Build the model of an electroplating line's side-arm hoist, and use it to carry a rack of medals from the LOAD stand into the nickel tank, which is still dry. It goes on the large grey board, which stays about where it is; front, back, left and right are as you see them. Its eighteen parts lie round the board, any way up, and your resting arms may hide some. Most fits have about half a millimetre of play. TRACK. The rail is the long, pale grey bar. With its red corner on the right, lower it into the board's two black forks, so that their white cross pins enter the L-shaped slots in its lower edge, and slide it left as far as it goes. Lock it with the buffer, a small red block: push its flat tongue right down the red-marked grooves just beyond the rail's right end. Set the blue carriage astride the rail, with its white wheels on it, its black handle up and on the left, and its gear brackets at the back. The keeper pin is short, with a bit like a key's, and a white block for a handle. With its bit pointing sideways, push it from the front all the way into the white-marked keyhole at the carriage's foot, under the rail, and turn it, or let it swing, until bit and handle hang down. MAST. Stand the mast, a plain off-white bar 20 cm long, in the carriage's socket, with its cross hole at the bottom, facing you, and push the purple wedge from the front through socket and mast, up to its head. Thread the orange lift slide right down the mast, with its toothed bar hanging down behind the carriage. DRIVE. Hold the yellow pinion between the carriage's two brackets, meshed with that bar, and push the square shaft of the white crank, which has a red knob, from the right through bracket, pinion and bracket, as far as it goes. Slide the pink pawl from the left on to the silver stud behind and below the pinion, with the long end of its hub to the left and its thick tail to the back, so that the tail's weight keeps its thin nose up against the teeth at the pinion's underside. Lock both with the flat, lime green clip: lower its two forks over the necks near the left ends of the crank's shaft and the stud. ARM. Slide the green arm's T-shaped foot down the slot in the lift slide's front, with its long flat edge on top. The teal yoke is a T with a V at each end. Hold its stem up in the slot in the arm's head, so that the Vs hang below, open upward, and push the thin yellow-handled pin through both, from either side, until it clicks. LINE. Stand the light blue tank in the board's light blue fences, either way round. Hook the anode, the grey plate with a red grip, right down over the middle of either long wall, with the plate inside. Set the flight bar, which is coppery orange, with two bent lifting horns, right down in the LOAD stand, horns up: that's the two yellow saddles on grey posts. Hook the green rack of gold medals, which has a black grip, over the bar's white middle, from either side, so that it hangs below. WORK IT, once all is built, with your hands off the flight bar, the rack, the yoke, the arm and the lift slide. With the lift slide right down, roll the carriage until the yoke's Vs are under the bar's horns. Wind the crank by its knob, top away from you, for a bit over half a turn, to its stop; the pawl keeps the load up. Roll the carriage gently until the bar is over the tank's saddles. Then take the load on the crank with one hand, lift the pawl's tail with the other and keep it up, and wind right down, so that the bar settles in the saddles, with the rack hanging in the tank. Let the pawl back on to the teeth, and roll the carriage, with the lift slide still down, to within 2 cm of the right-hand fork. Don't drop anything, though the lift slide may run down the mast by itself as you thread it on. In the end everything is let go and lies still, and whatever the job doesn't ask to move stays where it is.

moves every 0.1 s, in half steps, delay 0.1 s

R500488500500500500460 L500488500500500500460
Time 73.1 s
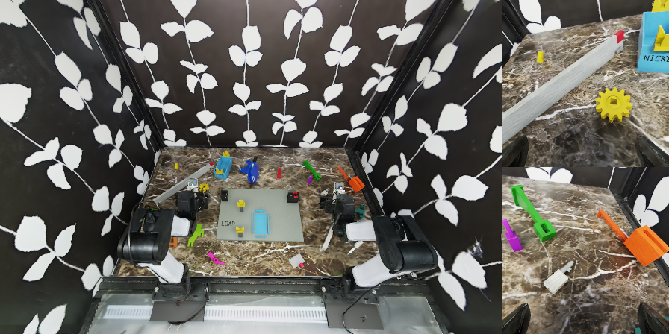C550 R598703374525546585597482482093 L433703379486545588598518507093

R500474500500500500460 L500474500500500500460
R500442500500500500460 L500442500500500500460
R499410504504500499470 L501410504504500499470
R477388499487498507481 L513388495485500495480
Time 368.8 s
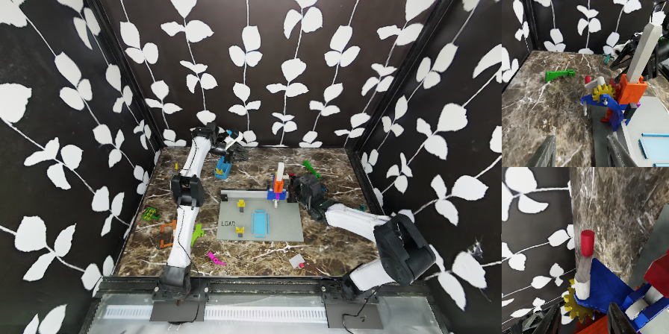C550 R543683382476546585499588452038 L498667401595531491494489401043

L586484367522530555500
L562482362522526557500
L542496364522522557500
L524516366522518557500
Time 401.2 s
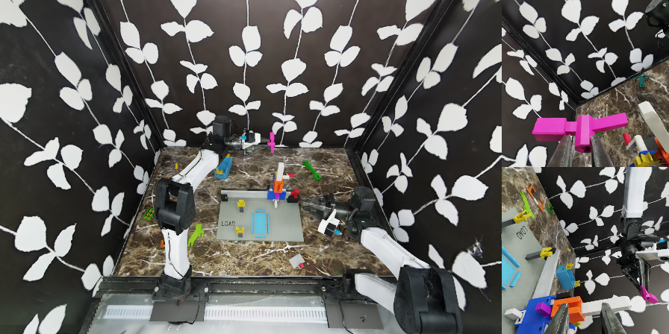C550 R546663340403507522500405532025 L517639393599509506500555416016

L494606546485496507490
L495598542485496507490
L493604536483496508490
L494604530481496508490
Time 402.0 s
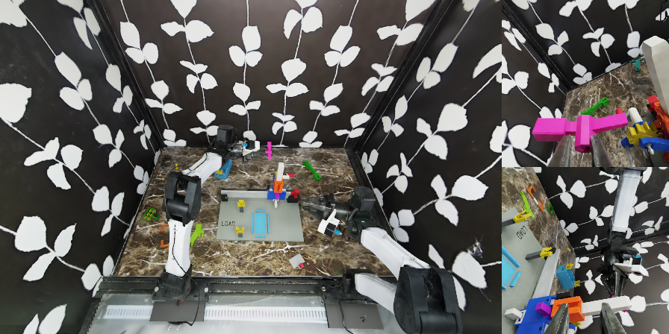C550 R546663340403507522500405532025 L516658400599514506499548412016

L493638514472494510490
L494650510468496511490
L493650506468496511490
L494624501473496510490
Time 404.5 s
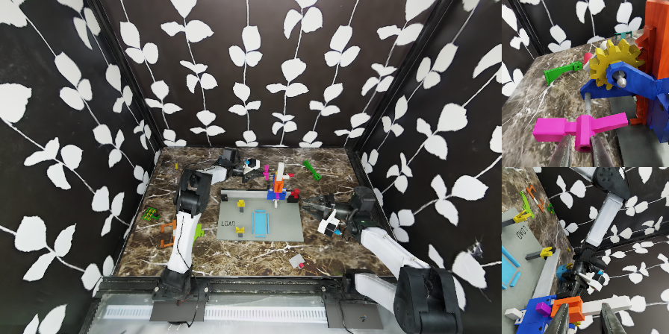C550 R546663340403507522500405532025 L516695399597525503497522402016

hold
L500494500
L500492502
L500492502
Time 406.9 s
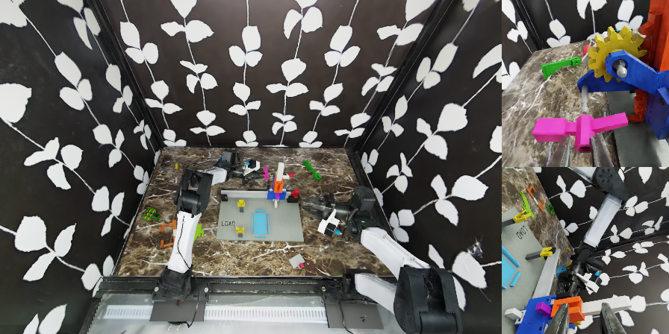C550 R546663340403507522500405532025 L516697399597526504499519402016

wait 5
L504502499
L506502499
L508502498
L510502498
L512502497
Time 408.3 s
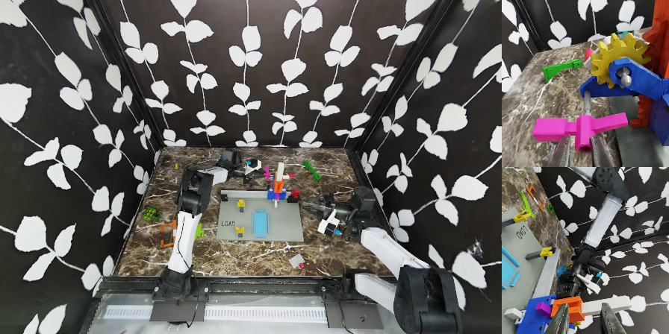C550 R546663340403507522500405532025 L517696399597525504499520402016

L512506497500502500490
L510504498
L510506498
L510506498
L510506498
L510506498
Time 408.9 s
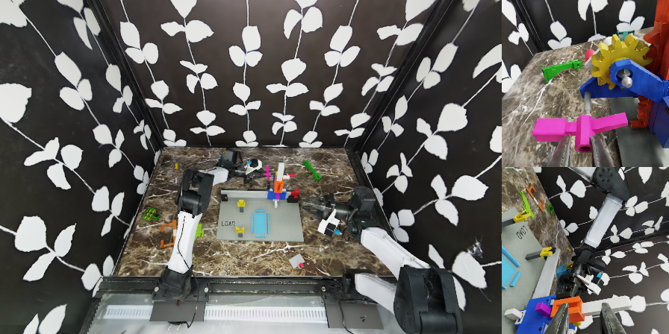C550 R546663340403507522500405532025 L518696399597526504499520402016

L508506498
L505506497
L505504497
L503504497
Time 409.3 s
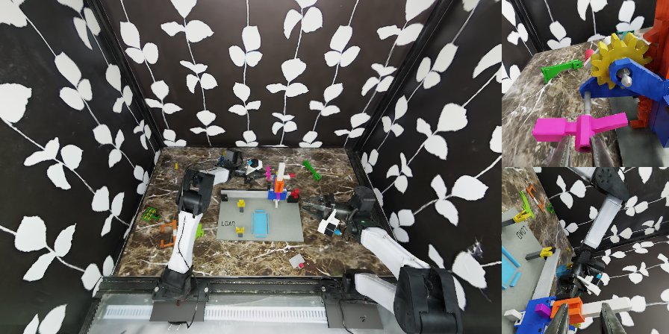C550 R546663340403507522500405532025 L518696399597526503498520402016

hold
L496502501
L494502501
L494502501
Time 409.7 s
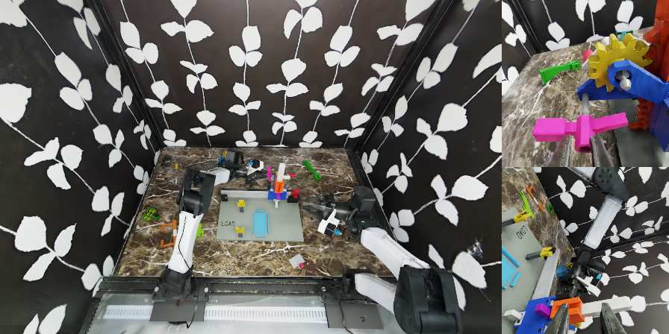C550 R546663340403507522500405532025 L520696399597525503497520402016

L494502501
L496502501
hold
L508502498
L516502499
L522502499
L527500500
L531498501
L531498501
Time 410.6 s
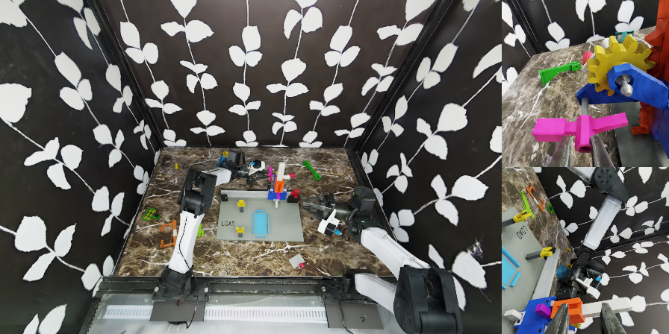C550 R546663340403507522500405532025 L522697399597525503497521402016

L531498501
L529498502
L523498501
L521498502
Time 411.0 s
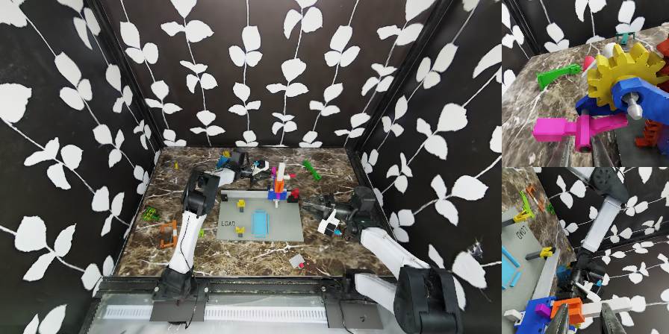C550 R546663340403507522500405532025 L526697399597525503497520402016

L519498502
L521498502
L522498499
L522496495500502500490
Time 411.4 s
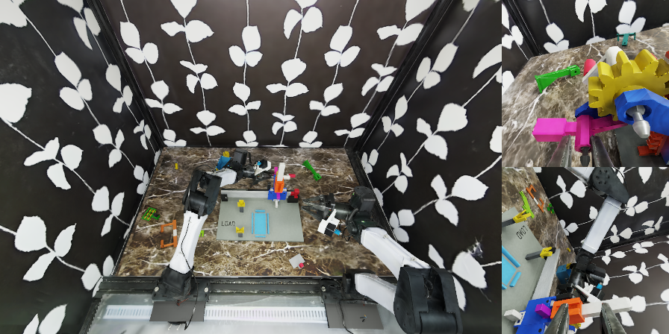C550 R546663340403507522500405532025 L528697399597525503497520402016

L522494495
L520494496
L518494496
L513496495
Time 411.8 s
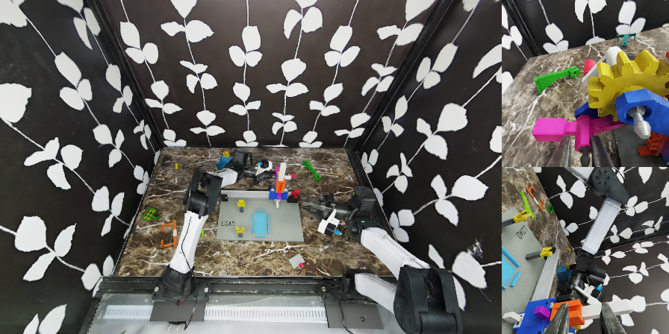C550 R546663340403507522500405532025 L529697398597525502497520402016

L511496496
L509496496
L509496496
L509496496
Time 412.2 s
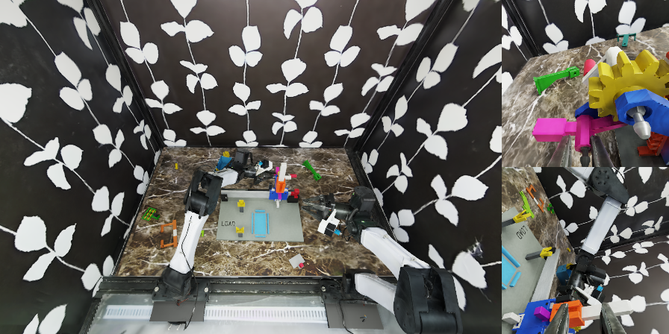C550 R546663340403507522500405532025 L530697398597526502497520402016

L505498497
hold
hold
hold
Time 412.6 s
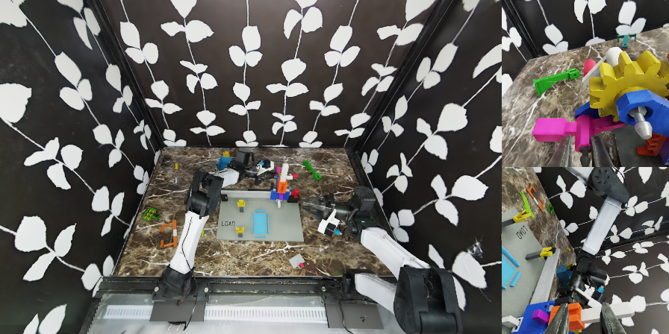C550 R546663340403507522500405532025 L531696398597526502497521402016

L498500500
L498500502500500500490
L498500502500500500523
L498500502500500500523
L498500502500500500519
hold
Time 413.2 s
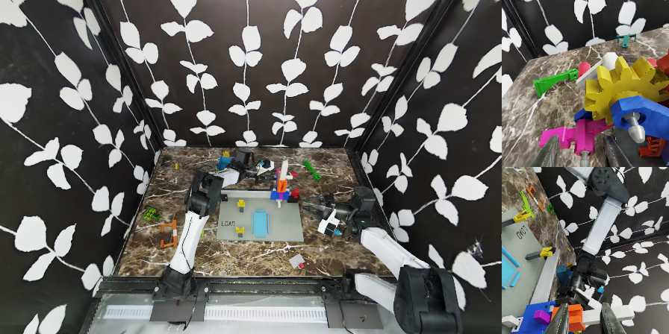C550 R546663340403507522500405532025 L531696398597526502497521402038

L497502503
L496504501
L490502500
L482502502
L471498500
L465496497
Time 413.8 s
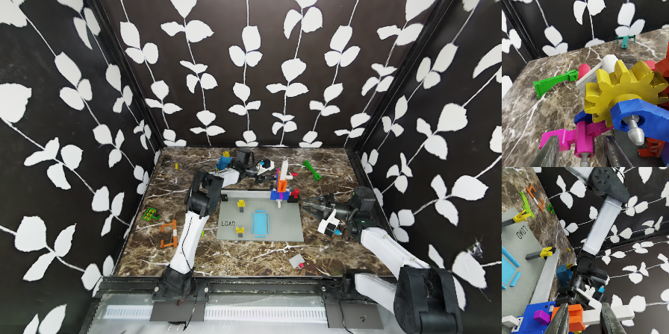C550 R546663340403507522500405532025 L531696398597525501496521402038

L465494499
L465492497
L470486494
L472482492
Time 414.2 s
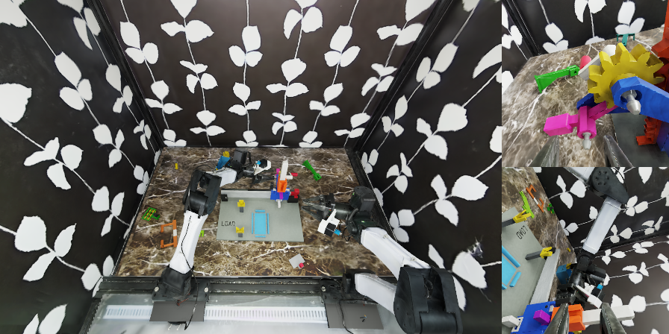C550 R546663340403507522500405532025 L527697399597526502496519402038

L472476492
L470472494
L470466494
L474464493
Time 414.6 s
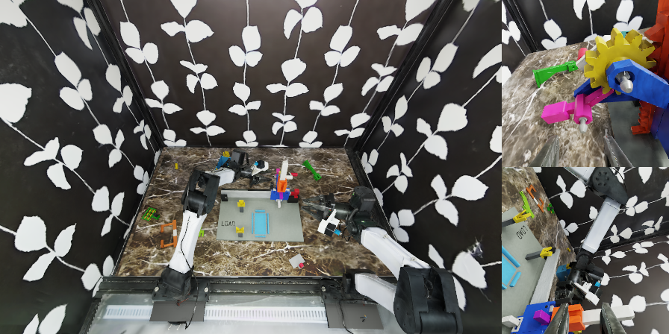C550 R546663340403507522500405532025 L525698399596526501496518402038

L480464494506498499500
L486466493
L490468494
L491468496506500499500
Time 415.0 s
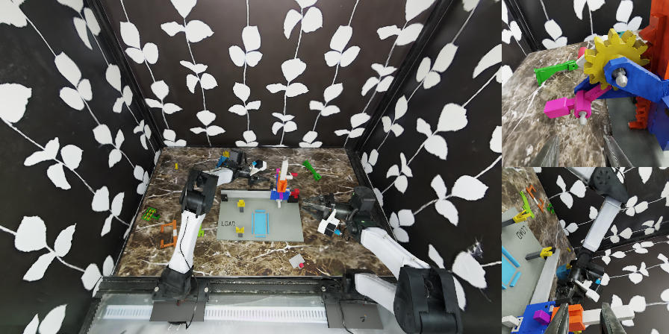C550 R546663340403507522500405532025 L523698398596526501496517402038

L491466496506500499500
L491470498506500499500
L494480499
L496498499
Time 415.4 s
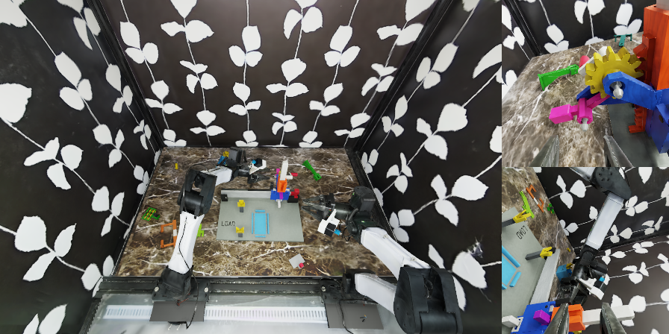C550 R546663340403507522500405532025 L522693398597525502497521402038

L497510497
L499512496
L500508498
L500504500
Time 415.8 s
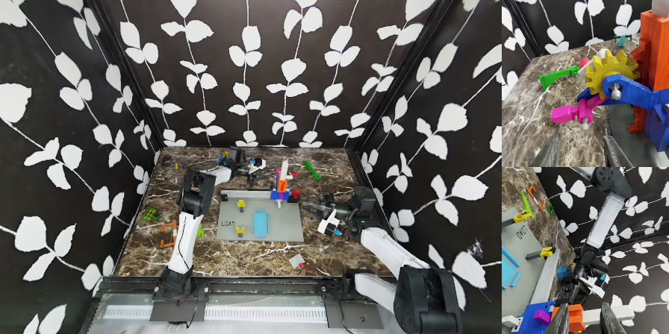C550 R546663340403507522500405532025 L522693398597526502497521402038

L500504502
L500504502
L500504502
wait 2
L490500502498496502512
L478494505495494503512
L463484508490486508506
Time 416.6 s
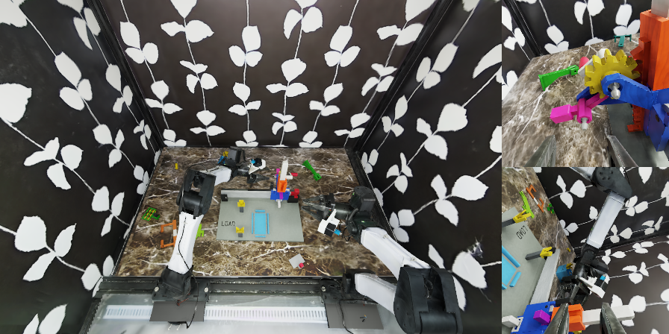C550 R546663340403507522500405532025 L521693398597526502497520402046

L451472509484478512500
L441456509477468517500
L437446510472462522500
L431448505467456526500
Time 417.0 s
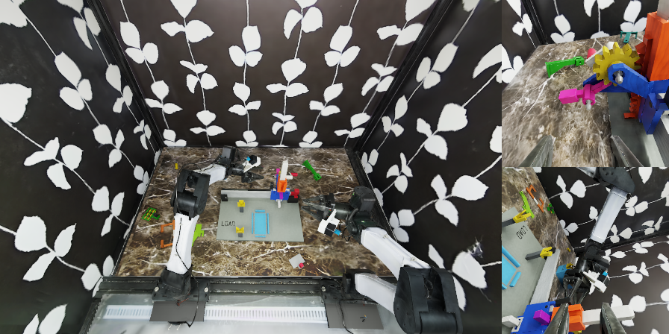C550 R546663340403507522500405532025 L514690399595531508505512401049

L426460500461452527500
L420476489457448528500
L417484485455446528500
L413488478457444528500
